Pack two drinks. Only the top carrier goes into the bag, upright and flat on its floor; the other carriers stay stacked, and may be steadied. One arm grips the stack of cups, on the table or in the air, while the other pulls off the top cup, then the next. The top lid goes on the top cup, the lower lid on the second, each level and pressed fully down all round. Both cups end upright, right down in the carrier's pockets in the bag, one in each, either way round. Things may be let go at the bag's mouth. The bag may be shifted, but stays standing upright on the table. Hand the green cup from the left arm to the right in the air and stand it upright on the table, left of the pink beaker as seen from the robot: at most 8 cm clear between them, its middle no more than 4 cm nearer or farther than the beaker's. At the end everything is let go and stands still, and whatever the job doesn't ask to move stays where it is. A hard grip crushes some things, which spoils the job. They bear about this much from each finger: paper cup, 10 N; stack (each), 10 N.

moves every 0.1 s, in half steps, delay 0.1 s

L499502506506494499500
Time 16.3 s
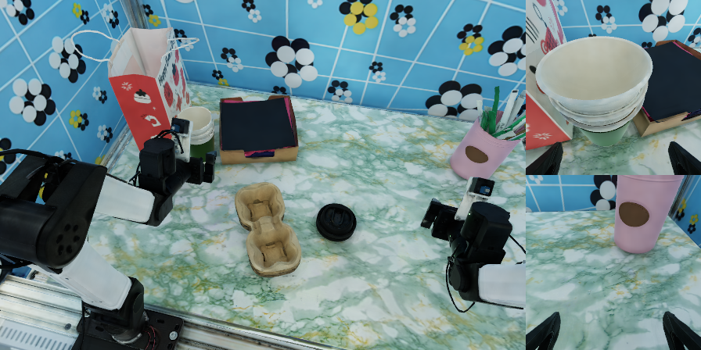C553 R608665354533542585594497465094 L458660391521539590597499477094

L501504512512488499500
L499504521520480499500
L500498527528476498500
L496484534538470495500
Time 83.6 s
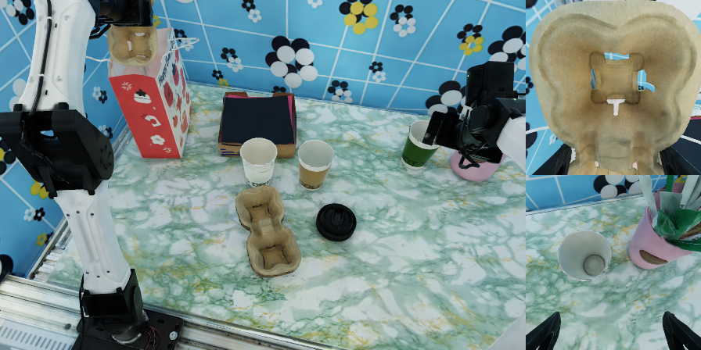C553 R603638377527579555591498458094 L430594430500560580600500499078

L498558499478502501490
L494594501467502501490
L494620499461500501490
L494630499459500499490
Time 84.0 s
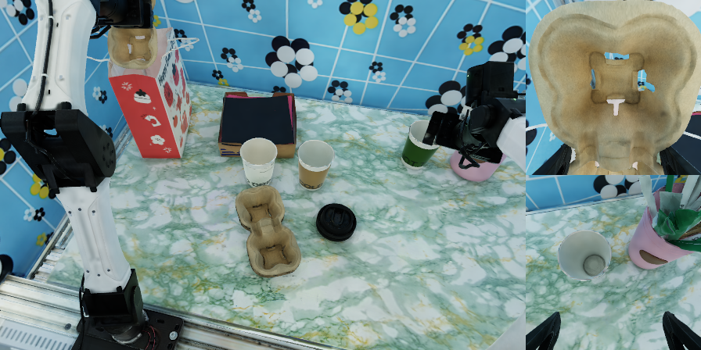C553 R603638377527579555591498458094 L430600430501566576600501498078

L495624497459500499490
L495618495461500501490
L494604493465500500490
L496584493471498500490
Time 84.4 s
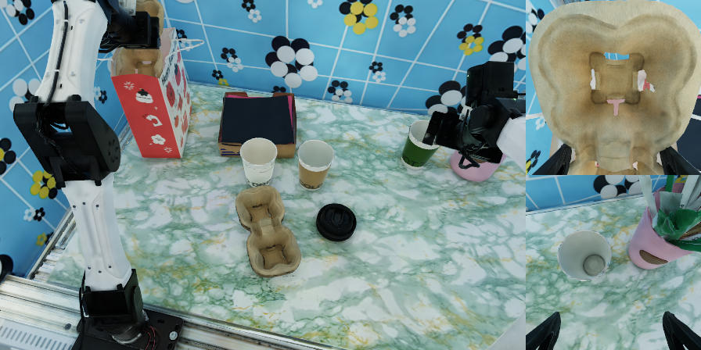C553 R603638377527579555591498458094 L429615430501577564600500498078

L496558493480498501490
L496542493486498501490
L497530495490498500514
L495526495490498502508
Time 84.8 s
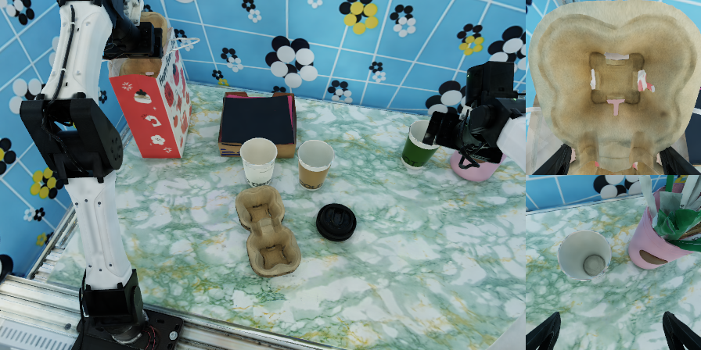C553 R603638377527579555591498458094 L429619430501580560600500498081

L497526495490498502500
L497526495490498502500
L497524497492500500500
L498522499492500502500
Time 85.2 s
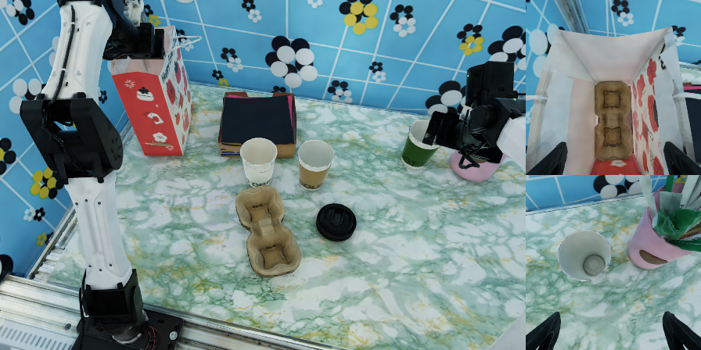C553 R603638377527579555591498458094 L429619429501581559600500498086

L498516499
L498508499
hold
L500476498506500501500
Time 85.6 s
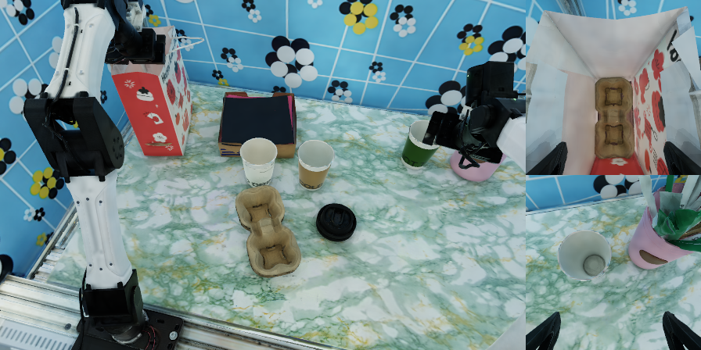C553 R603638377527579555591498458094 L429623429501583556600500498086

L499462496510500500500
L500428490518500498500
L500396484528500498500
L503360460534502498500
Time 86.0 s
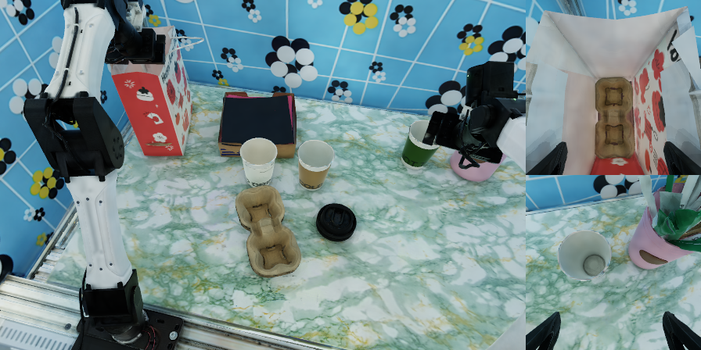C553 R603638377527579555591498458094 L429622429501583556600501498086

L504332436538504497500
L507334416536506498500
L509356406532508497500
L511402422522508497500
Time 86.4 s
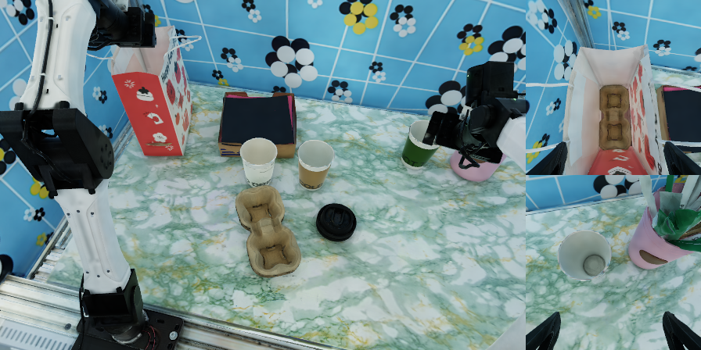C553 R603638377527579555591498458094 L429600418501573568600502497086

L512432444516508496500
L508460473509508496500
L505480487505506497500
L504486489503504497500
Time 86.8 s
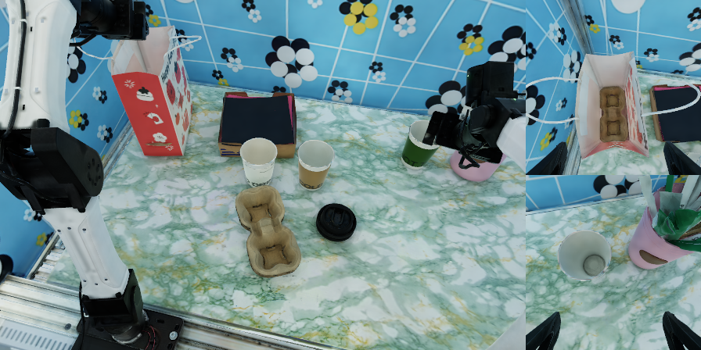C553 R603638377527579555591498458094 L430593412503570571600502495086

L504484491505504497500
L504484491505502497500
L504484491505502497500
L504482491505502497500
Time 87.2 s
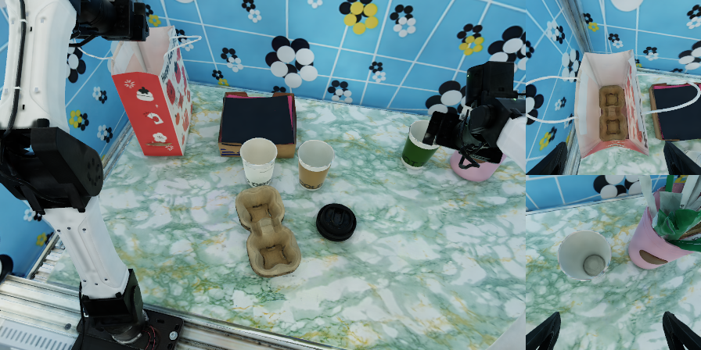C553 R603638377527579555591498458094 L431594412504571571600501494086

L502478491505502497500
L501480494506500499500
L501486498
L502492500
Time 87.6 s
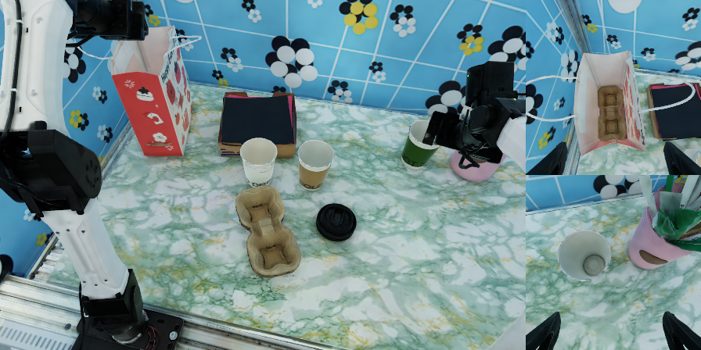C553 R603638377527579555591498458094 L431592411505569572600500493086

L500496502
hold
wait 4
L513508495502504500500
L526516488500508500500
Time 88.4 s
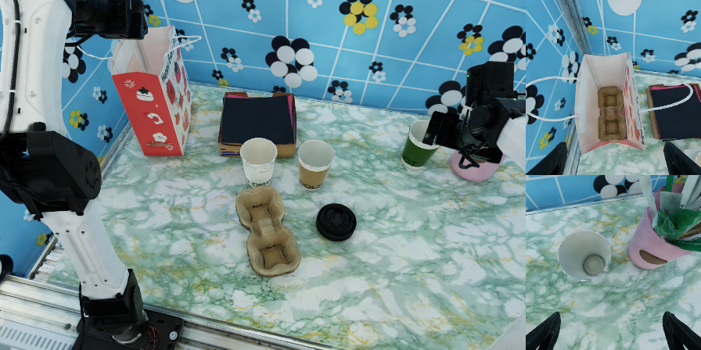C553 R603638377527579555591498458094 L431592411505568573600500493086

L558538468498516500500
L586546455500524502500
L614562443502532501500
L622564441504536501500
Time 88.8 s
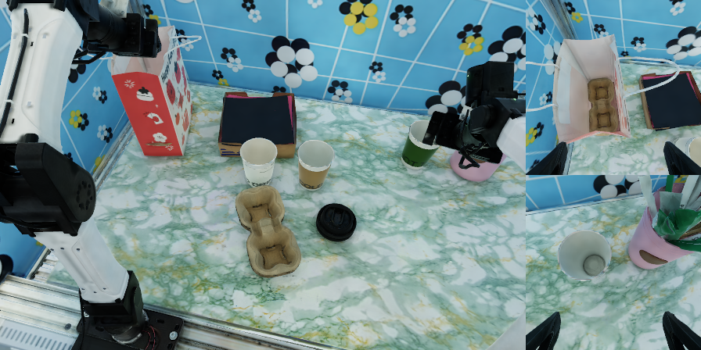C553 R603638377527579555591498458094 L442601402512571569599500483086

L624568443506536501500
L625570445506536501500
L627574444504536501500
L623574445504534501500
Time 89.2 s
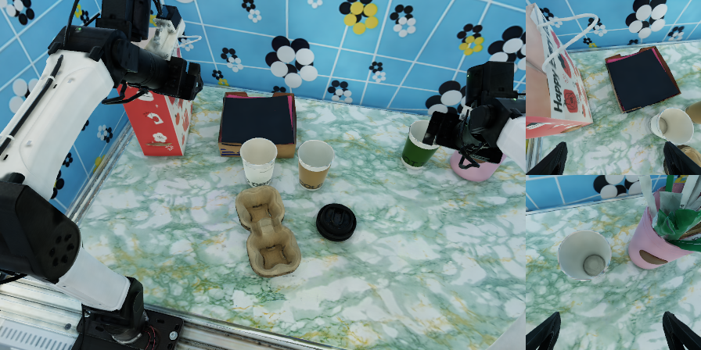C553 R603638377527579555591498458094 L464614390527572564592499462086

L621576445504532501500
L618578444504530501500
L620578442504528501500
L620576442504528501500
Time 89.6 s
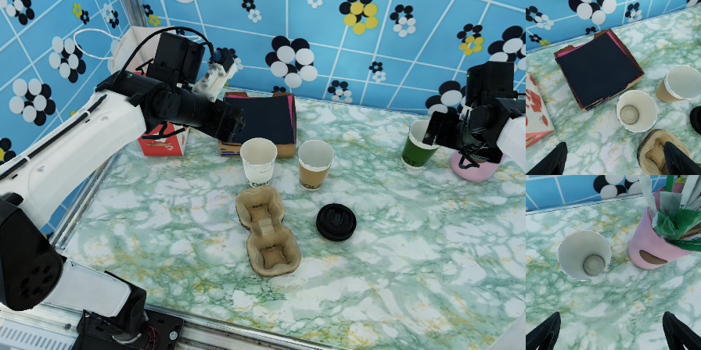C553 R603638377527579555591498458094 L485627378540572556582500442086

L618576442504528499500
L618576444504528499500
L619586446502526500500
L623596445499528502500
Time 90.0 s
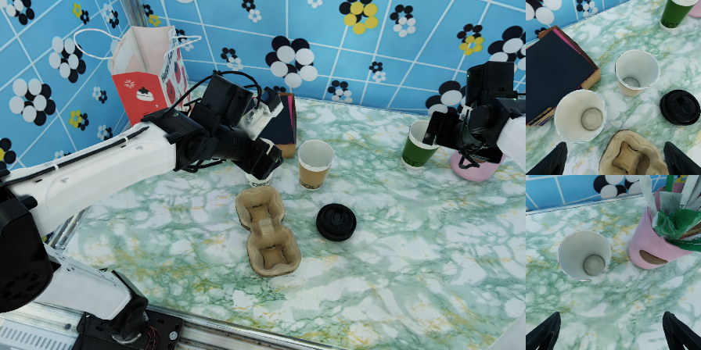C553 R603638377527579555591498458094 L505638365551571548568500427086

L622602443499528504500
L622600441499528504500
L614592443500526502500
L605588447499524502500
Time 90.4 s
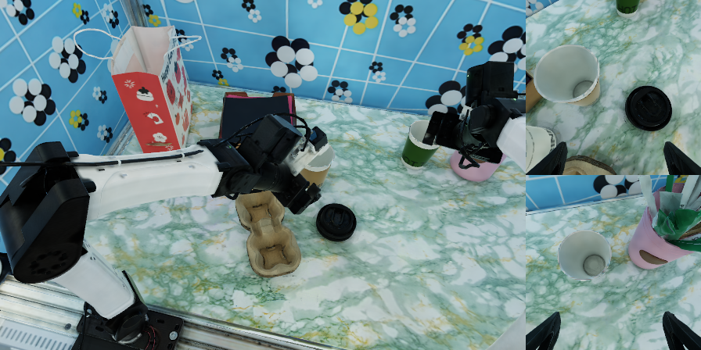C553 R603638377527579555591498458094 L526652354558573536553500415086

L578570464500516502500
L558552476500510500500
L537524491
L523510501
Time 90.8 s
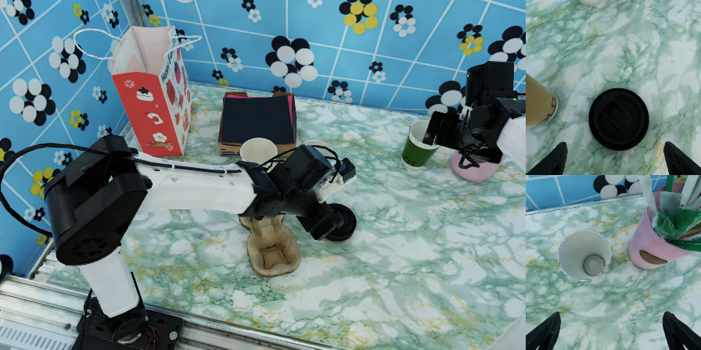C553 R603638377527579555591498458094 L535661348561573530545500411086

L513508505
L509512504
L507514503
L507516503
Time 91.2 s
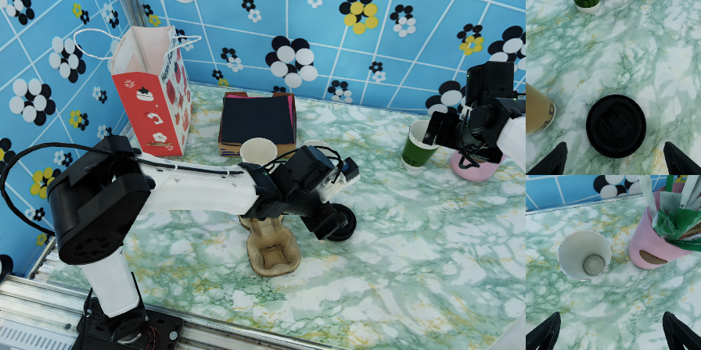C553 R603638377527579555591498458094 L536660348562572531545500411086

L504516501
L500512500
L500506500
hold
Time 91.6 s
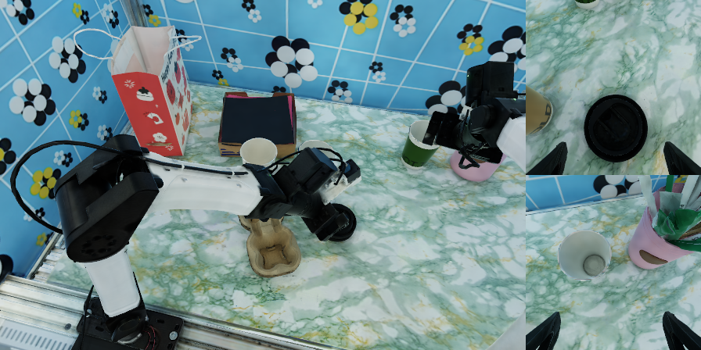C553 R603638377527579555591498458094 L537662349561573531545500411086

hold
L507510503
L516518507
L525528511
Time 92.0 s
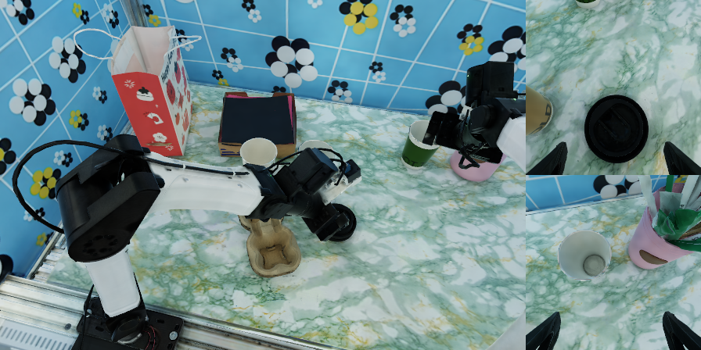C553 R603638377527579555591498458094 L538663349561573531546500411086

L529534512500498500500
L523530509
L515524505
L507518504
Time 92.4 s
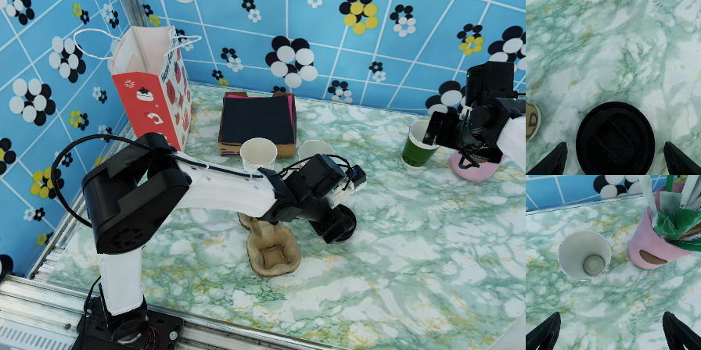C553 R603638377527579555591498458094 L541669350559574531546500411086

L505516503
L500520500
L496526499
L493524496
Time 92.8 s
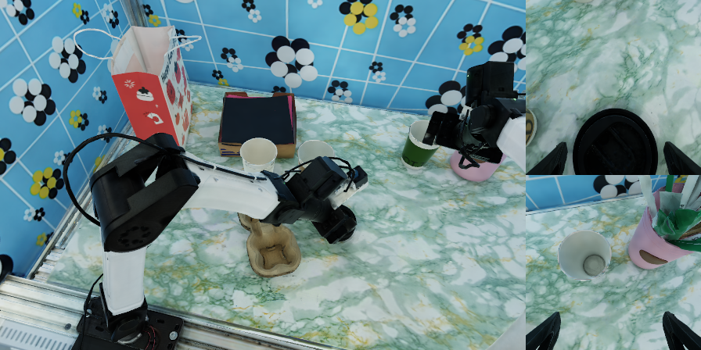C553 R603638377527579555591498458094 L543670351561572532546500411086

L488524494
L486522493
L486522493
L486522493497500507500
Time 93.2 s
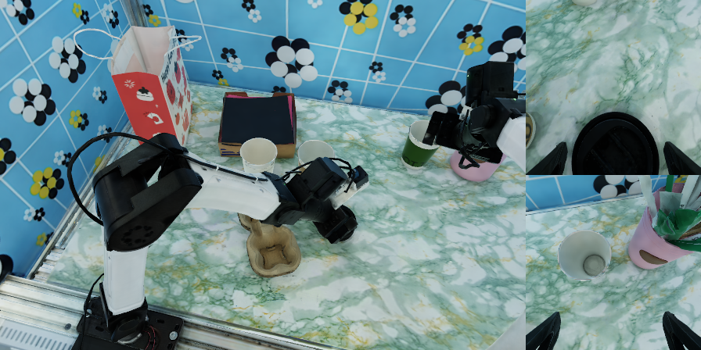C553 R603638377527579555591498458094 L544670352562571533547500411086

L486522493497500507500
L486520493497500505500
L490514494
L495506497
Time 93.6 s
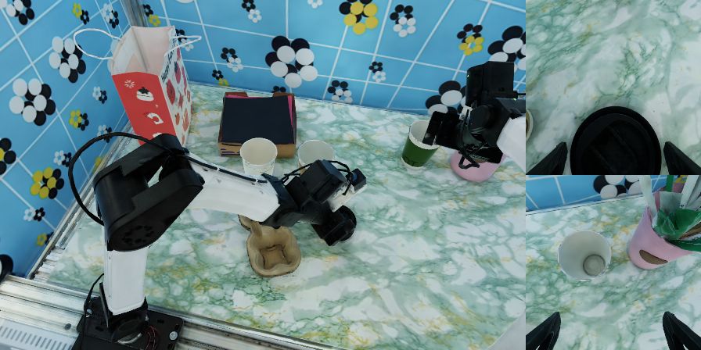C553 R603638377527579555591498458094 L542673351560573532547500412086

hold
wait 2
L500498500500500500495
L502498500500500500495
L500498500500500500495
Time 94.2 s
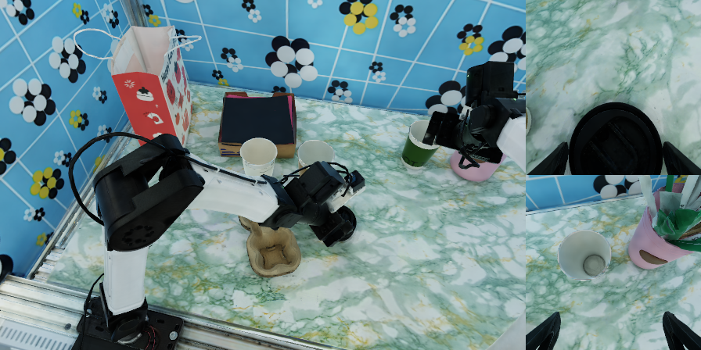C553 R603638377527579555591498458094 L542673351560573532547500412082

L500498500500500500495
L500498500500500500495
L500498500500500500495
L500498500500500500495
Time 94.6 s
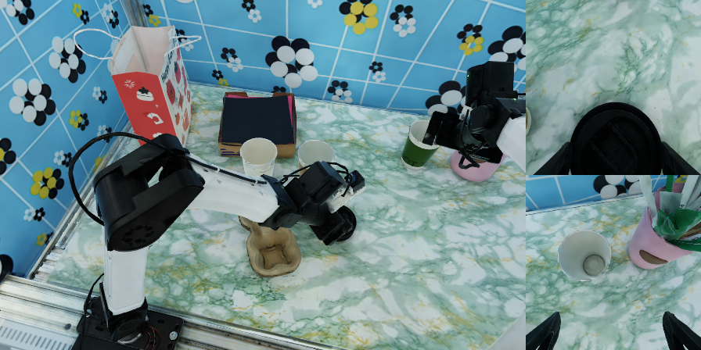C553 R603638377527579555591498458094 L542673351560573532547500412076

L502498500500500500495
L500498500500500500495
L500498500500500500495
L500498500500500500495
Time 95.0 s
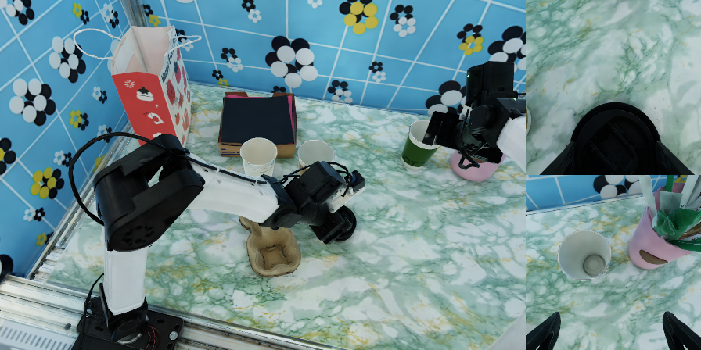C553 R603638377527579555591498458094 L542673351560573532547500412069

L500498500500500500495
L500498500500500500495
L500498500500500500508
L500488500
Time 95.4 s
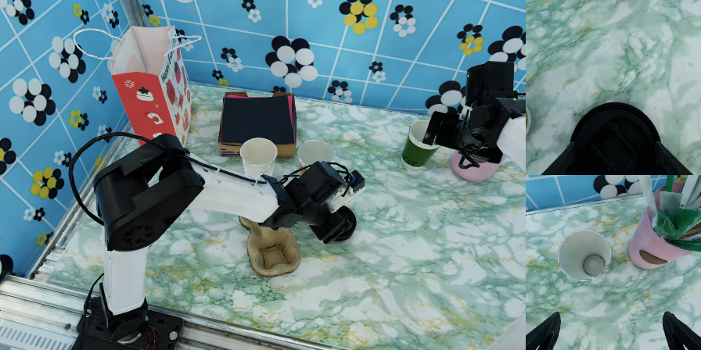C553 R603638377527579555591498458094 L542673351560573532547500412068

L500476500
L500460500
L502444500
L502416500
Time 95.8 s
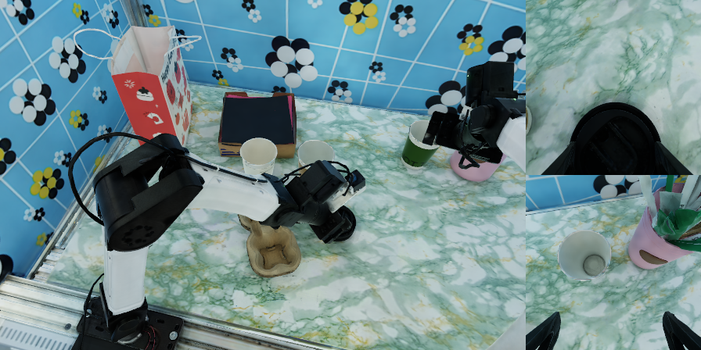C553 R603638377527579555591498458094 L541672350558575531547500412068

L504392501
L488370509503496495500
L470364513503492495500
L429370529501482498500
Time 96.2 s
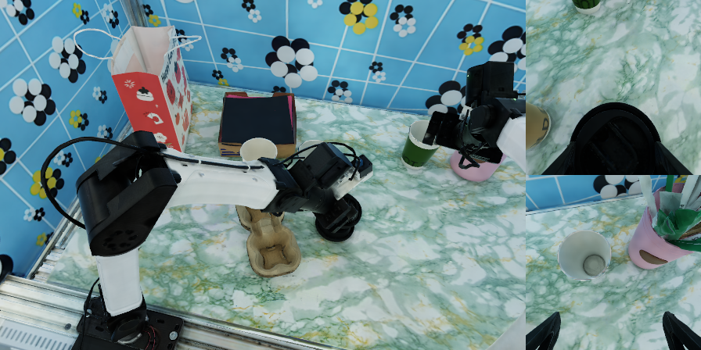C553 R603638377527579555591498458094 L542656351560573532547500412068

L395380543500472500500
L363408563499462502500
L348430570499456504500
L342466569499454504500
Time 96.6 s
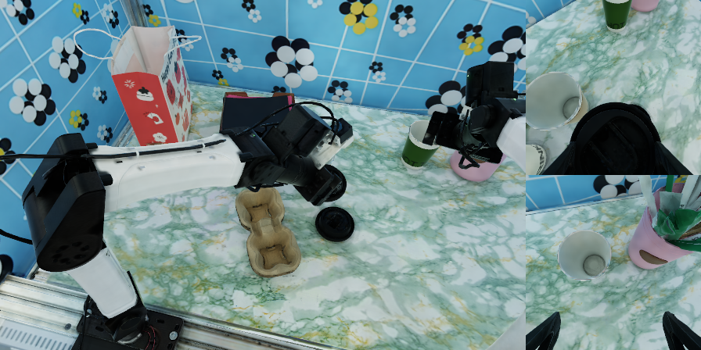C553 R603638377527579555591498458094 L526639359556572542560500420068

L336500564499454504500
L347530556497458505500
L364534550499462504500
L402522539500472502500
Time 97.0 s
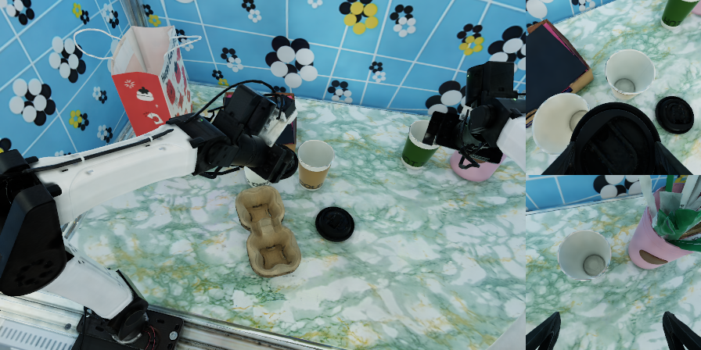C553 R603638377527579555591498458094 L501641369542575552578500437068

L431508530504480499500
L464494521507490496500
L482488512507496494500
L492484508509498494500
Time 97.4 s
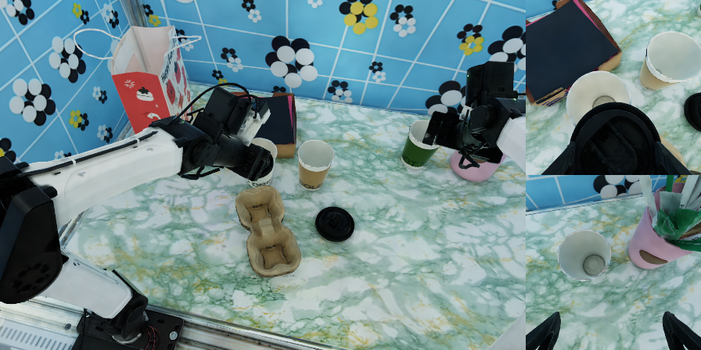C553 R603638377527579555591498458094 L493644372537576554582501443068

L494484508509498494500
L493484506507498494500
L493484506507498496500
L495486505505500497500
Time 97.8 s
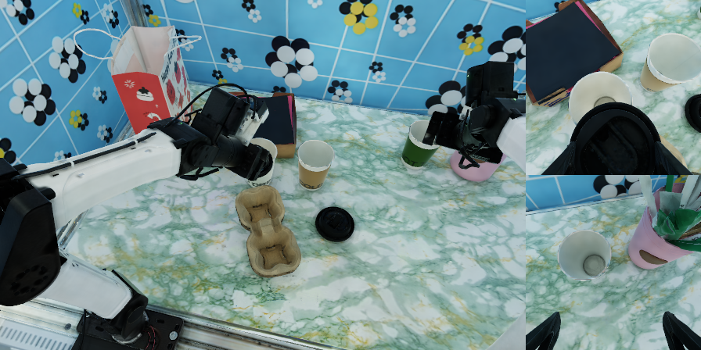C553 R603638377527579555591498458094 L493643372537574555583500444068

L497492505
hold
hold
hold
